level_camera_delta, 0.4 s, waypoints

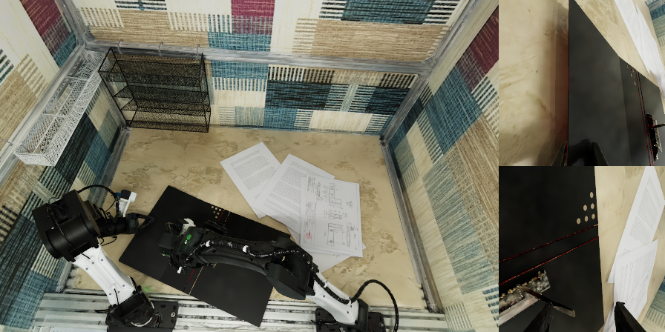R -79 882 348, 23 72 65, 38 -68 62, 50. L -325 943 415, 76 49 42, 62 -73 -28, 18. Camera 967, 2 82 57, 100 -3 0

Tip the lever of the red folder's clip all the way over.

R503499503495499502501 L500500500500500500496
